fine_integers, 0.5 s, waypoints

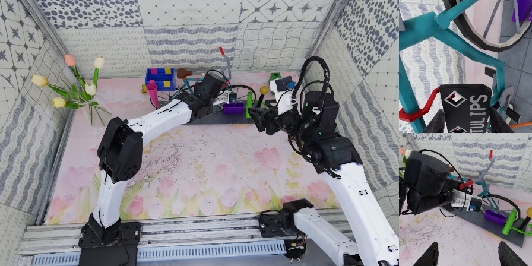R 284 -194 319, 78 50 -38, 48 -86 -15, 61. L 476 -42 178, 82 -6 -56, -56 5 -83, 45. Camera -117 2 858, 51 -2 -86, -5 -100 -1
28353,-19366,31945,-22707,-4669,-14510,6131,47596,-4220,17841,-15717,17115,-9006,4513

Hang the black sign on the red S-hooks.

28354,-19366,31958,-22705,-4670,-14513,6110,48027,-4255,17860,-15705,17122,-9042,0
